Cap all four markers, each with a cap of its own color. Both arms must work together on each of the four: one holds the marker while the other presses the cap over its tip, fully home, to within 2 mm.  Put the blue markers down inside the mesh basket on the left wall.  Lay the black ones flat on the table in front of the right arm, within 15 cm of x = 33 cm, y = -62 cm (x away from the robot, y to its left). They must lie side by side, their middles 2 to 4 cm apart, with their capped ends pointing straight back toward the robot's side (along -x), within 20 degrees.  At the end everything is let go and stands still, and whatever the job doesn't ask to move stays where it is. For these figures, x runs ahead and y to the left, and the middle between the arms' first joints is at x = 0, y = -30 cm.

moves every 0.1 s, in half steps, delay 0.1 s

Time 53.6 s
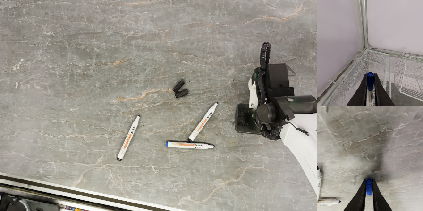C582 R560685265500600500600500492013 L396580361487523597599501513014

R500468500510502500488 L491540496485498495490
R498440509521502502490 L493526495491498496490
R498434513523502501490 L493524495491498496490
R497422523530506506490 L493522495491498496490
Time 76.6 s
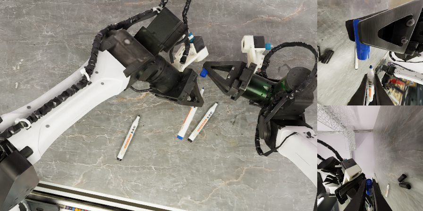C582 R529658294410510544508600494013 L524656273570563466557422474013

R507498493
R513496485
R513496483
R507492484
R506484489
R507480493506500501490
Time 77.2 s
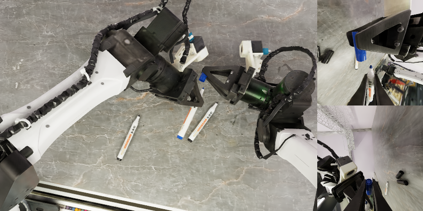C582 R529660292410511542508599491013 L524656273570563466557422474013

R505478495508500500490
R506474499508500500490
R506476499508502500490
R503476493506502499490
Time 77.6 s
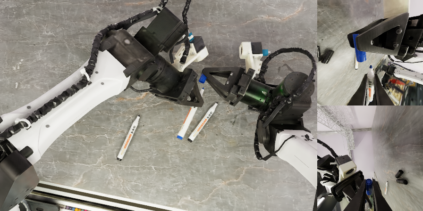C582 R529660292410510542508599491013 L524656273570563466557422474013

R502478489506502499490
R500476488506500499490
R498478488506502499490
R497478486506500501490
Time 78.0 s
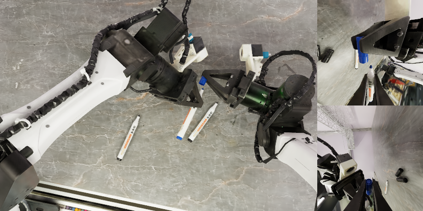C582 R529660290410511543508599491013 L524657273570563465557422475013

R497480484506500501490 L503498504
R498478488506500501490 L503498505
R496478491506498501490 L505498505
R496476491506496501490 L506498507
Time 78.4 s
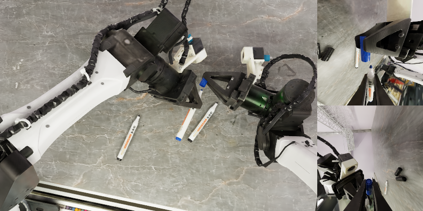C582 R529660289411511545508599491013 L524657272569563465558422475013

R494478491506496501490 L506498507
R494480491504496501490 L505498505
R494480491504496501490 L505498505
R494482491504494501490 L503498505
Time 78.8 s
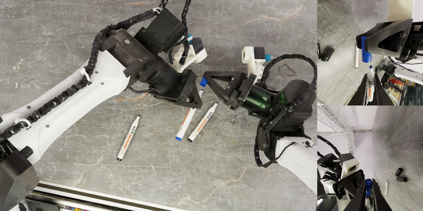C582 R529659289412510546508599493013 L524657273569563465558422475013

R494490491 L503498505
R494498491 L503498505
R494500491 L503500504
R494500491 L503500504
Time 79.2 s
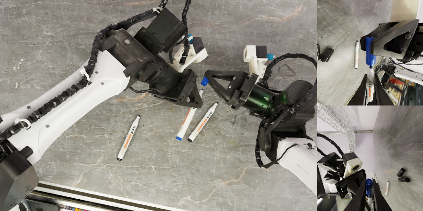C582 R530657289412509546508600494013 L524657273570563465558422475013

R494500491 L503500504
R494500491
R493498493
R493498495
R502500512500506498490 L498502488
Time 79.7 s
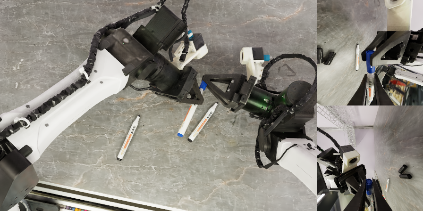C582 R528657287409509541507600495013 L524656275571562467556422473013

R505500513498508498490 L496502491
R505500513498508498490 L496502491
R505500513498508498490 L496502491
R504500511500508498490 L496502491
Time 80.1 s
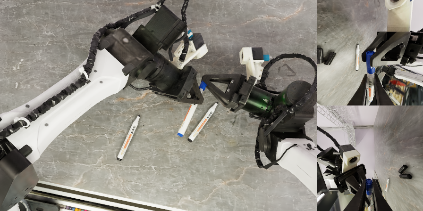C582 R528657287409509541507600494014 L524656275571562468557422473013

R504500511500506498490 L496502493
R504500509 L496502491
R504500509 L496502493
R504498507 L499500494
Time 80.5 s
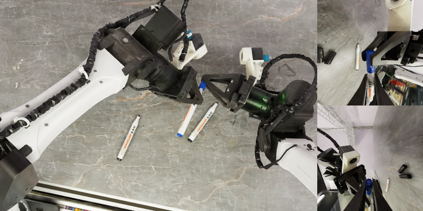C582 R528657287410510542508599493014 L524656275571563467557422474013

R504498507 L499500494
R503498505 L499500496
R503496505
R503496505
R500498502
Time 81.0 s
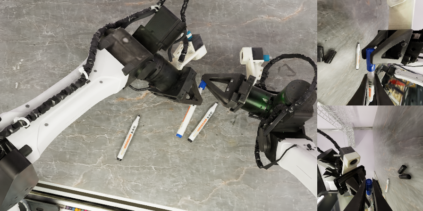C582 R528658287410510542508599493014 L524657274570563467557422474013

R498500500 L500500500
R494500493
R490500482
R475500460500490502490 L504496522507496496490
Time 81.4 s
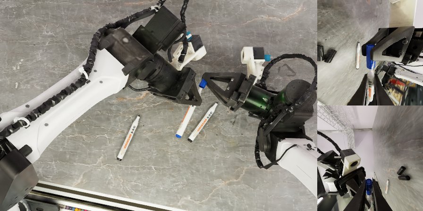C582 R529658288411511545508599493014 L523657274570563466558422474013

R461502439499480504490 L510490539517494492490
R452506424497470507490 L513484563526490488490
R448506417493462507490 L519476582533488483490
R444508405492454510490 L523466603543484479490
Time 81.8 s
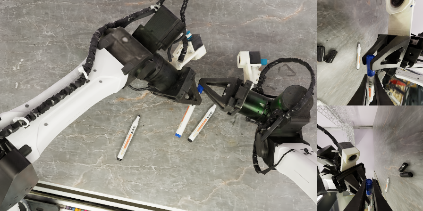C582 R526658285410510542508600495014 L523657274570564467558423473013

R439508390488446511490 L530458625552480475490
R439508392488446511490 L529458623552482475490
R442510396487446509490 L528460619550482477490
R453510418489458506490 L523470593541486481490
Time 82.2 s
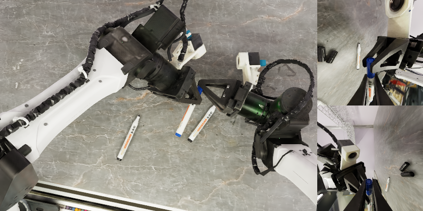C582 R526657284410509542508600495014 L523657275570563467558423473013

R463508438491470506490 L520478569530490486490
R463508438491470506490 L520480569532490485490
R472508453493478504490 L517484552522492489490
R481506465495484503490 L514490536516494491490
R485506477495490503490 L511494524511496494490
R485506477495490503490 L511494522511496494490
R491504484496494501490 L509496514507498494490
R496504491496498501490 L506498509504498497490
R499504496496500501490 L503500504500498498490
R502502500498504500490 L502500498498500498490
R505502503498506500490 L501502494496500501490
R507502507498508500490 L500504488494500501490
R511500512500510500490 L498504482490502502490
R513500514500510500490 L498504480490502502490
R511500512500510500490 L498504480490502502490
R511500512500510500490 L498504480490502502490
R511500512500510500490 L498504480490502502490
R511500512500510500490 L498504480490502502490
R511500512500510500490 L498504482490502502490
R511500512500510500490 L498504482490502502490
R511500512500510500490 L498504482490502502490
R510500510500508500490 L498504482492502502490
R503500504500504500514 L500504492496500501490
R497502496498500500512 L502502500500500500490
R497502496500500500510
R495500487500494500500 L498504509
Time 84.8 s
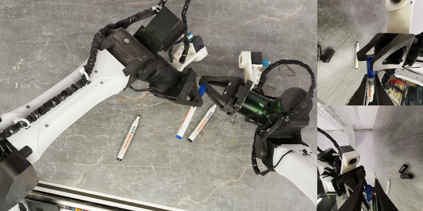C582 R527658287412510547508599494024 L524656272570562464557422474013

R509498476500490500500 L493504518
R523498465500488500500 L492504522504494499490
R530504459497490496500 L477494527510492500490
R532514455492494491500 L462484532516488499490
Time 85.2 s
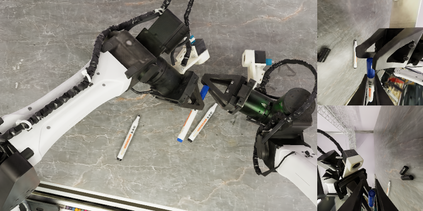C582 R530656286414510549508600495024 L525656271570562464556421474013

R511522463489494484500 L440470535524482499490
R488530470487494478500 L424442548536478497490
R476540481482498473500 L418418560548476494490
R478540482483496479500 L445428558544482493490
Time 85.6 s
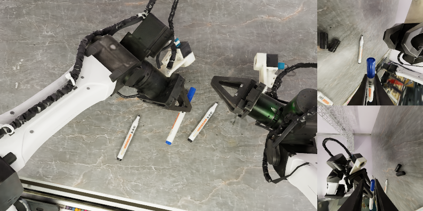C582 R533655285417517553516598493024 L516655271570564468559423476013

R475534487485494478500 L444440554542482497490
R477530488487494476500 L435454552541480502490
R476528491486494472500 L419454551542476504490
R477522486490490480500 L431452551539478502490
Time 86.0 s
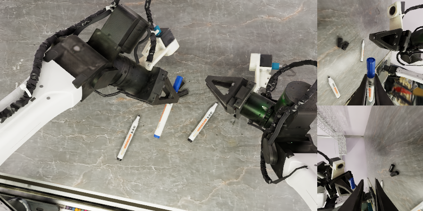C582 R530659287422532554529595486024 L507647275573566482560426471013

R479524486489490478500 L434442554543478501490
R478528484487488476500 L429442553546478503490
R474526485486488472500 L415444554546476507490
R476518484490486480500 L429450551540478506490
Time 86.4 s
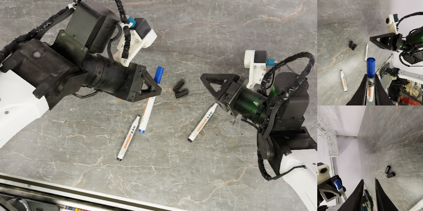C582 R528660288428544553542589483024 L498640278574567497562430466013

R480518482489486478500 L428448549540478506490
R480522482487486476500 L424452546538476508490
R476520482487484474500 L410450547541474512490
R478518480488484480500 L423454544537476511490
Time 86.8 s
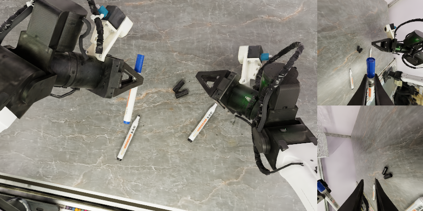C582 R526661289434555551554582481024 L489633282573568511566435463013

R480524480486484480500 L423452542537476511490
R481532477483482477500 L419454541535476513490
R478532480483480475500 L405450544538472515490
R478536480484482481500 L422456538533476514490
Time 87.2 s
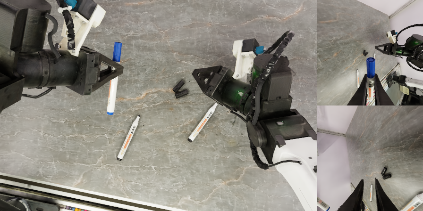C582 R525659290439562550563576482024 L481628285570567523570440461013

R481548475480482480500 L422452538535476513490
R482554473477482476500 L416450540536474515490
R477548478478478474500 L401444545538470517490
R479540478482480481500 L418450537533474514490
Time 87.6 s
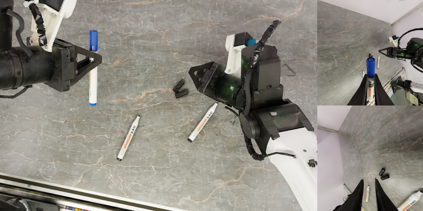C582 R523660292447572545574565482024 L470622289565567537576447462013

R483544475480480482500 L419446535534474516490
R484548473477480478500 L416442538536472517490
R479548478476478474500 L401432543539468519490
R478544474478480482500 L418434539536472515490
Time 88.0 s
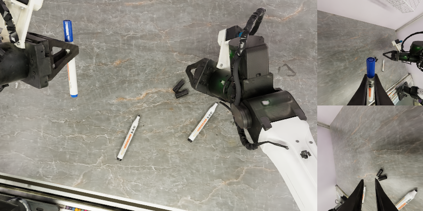C582 R522661293454578542581557484024 L463618291559566546581453464013

R482544471478478482500 L418426537538472517490
R485548468475478479500 L414420540538472517490
R483546475477476476500 L399410543543466520490
R482544471478478482500 L415418536538472517490
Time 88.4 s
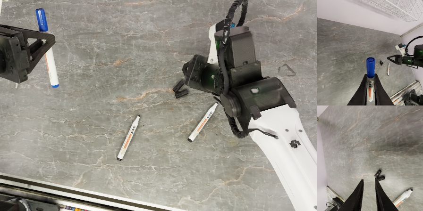C582 R520661294461584538588546488024 L453614294551565556586460468013

R483546467476478482500 L417416531539472519490
R485548468473478479500 L411414533539470519490
R482546473475476477500 L395408538541464522490
R480548471474474475500 L389400537544462524490
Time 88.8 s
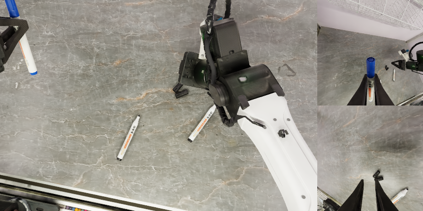C582 R518662295469589534593535492024 L444608298542562566590467473013

R483550465472472473500 L389394537544462524490
R486550464470474473500 L389392535544462526490
R488552464470474472500 L387390535544462526490
R490552463470474472500 L387392535542460528490
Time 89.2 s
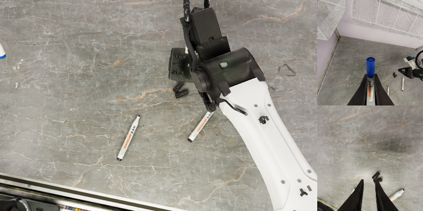C582 R515663297478593529597522500024 L432601301529558576595476482013

R490552461468472472500 L387392535542460528490
R494552458468474474500 L387390537542460528490
R495550458469478478500 L386394542541460528490
R499550455469480480500 L386396542540458526490
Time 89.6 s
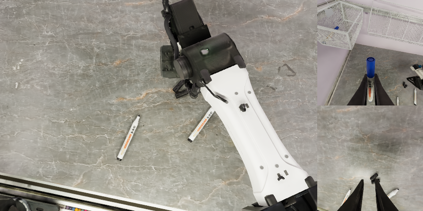C582 R513664298490597524599508510024 L419592305512551585599487494013

R499548457474460481500 L394390548540462525490
R499546457476440482500 L401382553541464522490
R499544457478426484500 L405376556543466522490
R496542460480412484500 L416374558545470519490
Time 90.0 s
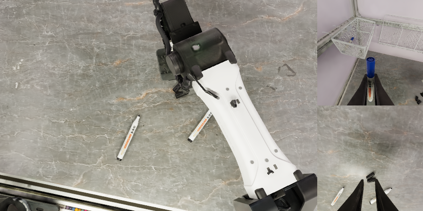C582 R514664298495598521596498529024 L409584313499544590600494504013

R492542463482402483500 L423374561544474517490
R491542465482394483500 L425370562546476515490
R491542465481412488500 L434384546542478514490
R491542465481408488500 L436388546542478514490
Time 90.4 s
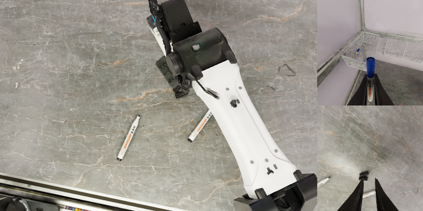C582 R514664298496598521578490562024 L403576322495535593600496507013

R490544463483400485500 L437388552542478514490
R490544463482392483500 L433378561544476514490
R491544465484382483500 L435392571544478514490
R490544463484374481500 L438408574541478512490
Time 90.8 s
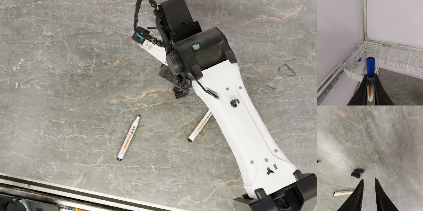C582 R514664298497598521543482588024 L400569333492526596600497509013

R490544463482382483500 L442422565539480510490
R490544463484370481500 L443442563533482510490
R490544463485356478500 L447456560528482508490
R490544463482384483500 L451448539526482509490
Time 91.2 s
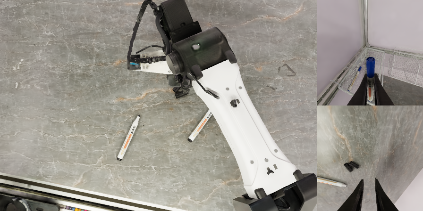C582 R514664298497598521487478597024 L397570346491521597599498510013

R490544463483394485500 L453470522518482507490
R490546463481404486500 L456484507511482506490
R490544463481410488500 L456490503507482507490
R492548461478434492500 L455506507501482506490
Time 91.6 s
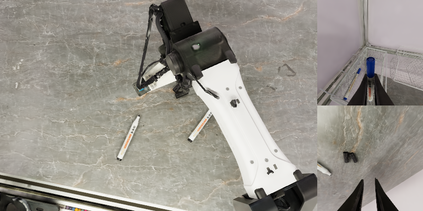C582 R513664298497598522441480578024 L396574351491523597599497510013

R492552461476458495500 L455510509499482504490
R492554461475476497500 L455516509497482505490
R492556459473484499500 L455506507499482504490
R492558459473488499500 L455488501503482505490
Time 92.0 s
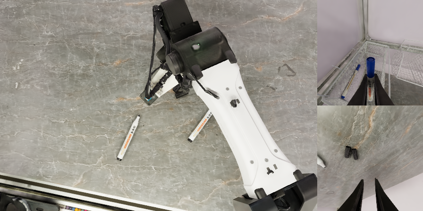C582 R513664298497598522427483566024 L396583353491531595599497510013

R492558459474490501500 L457472499507484507490
R492560459471492500500 L457464499510484508490
R494562458471494500500 L457466501510484508490
R493566456469494500500 L456470503508484509490
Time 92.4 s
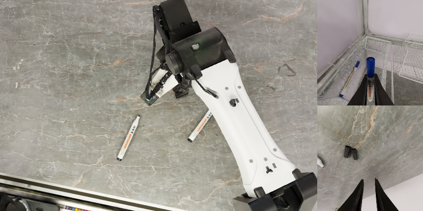C582 R513665298497598522425483564024 L395586354492536593599497510013

R493562456471494500500 L456476503507484507490
R493556456472494502500 L455472501508484509490
R494552458474494501500 L457466499510484508490
R494552458474494501500 L456458497514484509490
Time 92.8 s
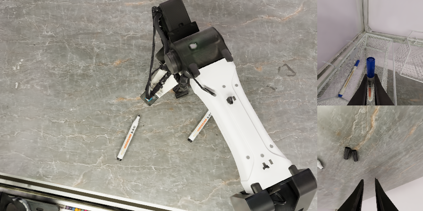C582 R513667298497598521425484565024 L395589355492539592599497511013

R493552456474494501500 L456454497516484509490
R493552456472494502500 L456454497516484509490
R493552456472494502500 L458454496516484509490
R494548460476494501500 L461454498516484509490
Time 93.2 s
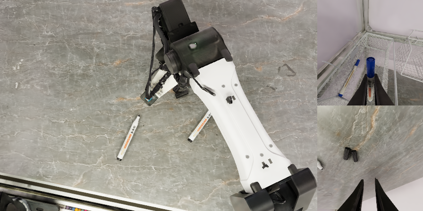C582 R513668298497598519425486565024 L394589355491540591599497511013

R495530466480496502500 L473458497514488507490
R495510476488498502500 L485464499513494505490
R497502486494498501500 L496470499509498502490
R499500494 L502478498506500501490
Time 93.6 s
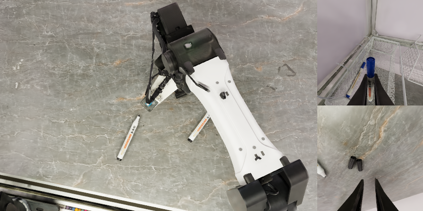C582 R512673294496599510424491564024 L390586355484535592599499517013

L503486495
hold
L504504497
L504504497
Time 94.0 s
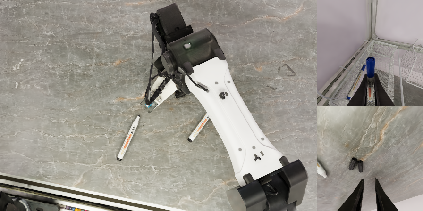C582 R512673293496600509423491564024 L390583355484532593598500517013

L502504498
L502504498
L502504498
L502504498
L502504498
L499504496
L501504496
L502504498
L500504498
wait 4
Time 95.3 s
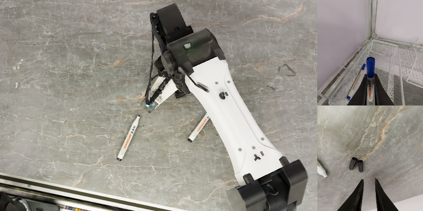C582 R512673293497600509423492564024 L390584355484533593598500517013

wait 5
R509508494498504500500 L500506500498500500490
R520518488496506499500 L500512500496500499490
R525530483493506497500 L502516500494500499490
R522526485494506499500 L500520500494500499490
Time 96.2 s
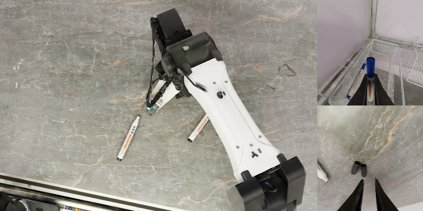C582 R514680289500600503423497564024 L390584354484534592598500517013

R510504500 L500516500
R506488507505506503500 L500512502
R503476516507506505500 L500504502
R502470518509504504500
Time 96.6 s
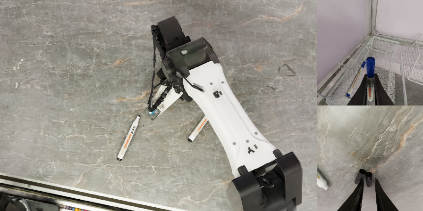C582 R514682288500600502423499564024 L390586354484536592598499517013

R502468518507504505500 L500500502498500500514
R501468516507504505500 L500500502500500500510
R501468516507504505500 L500498502500500500508
R503470514507504505500 L501498504
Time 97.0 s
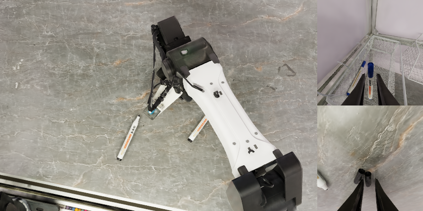C582 R514682289500600503423498564024 L390587354484537591598499517023

R503470514507504505500
R503470514507504505500
R503472514507504505500
R504490509502504502500 L499506504
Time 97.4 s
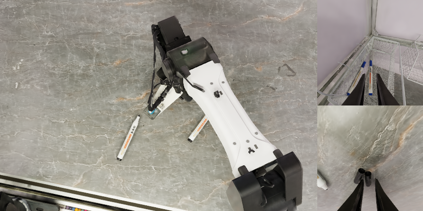C582 R514682289500600503424498565024 L390585354484536592598499517023

R503512504498502500500 L499508504
R501528496493502497500 L503498493500502500506
R502540487489500496500 L505488483502504502506
R503546487489500496500 L514474458504508501500
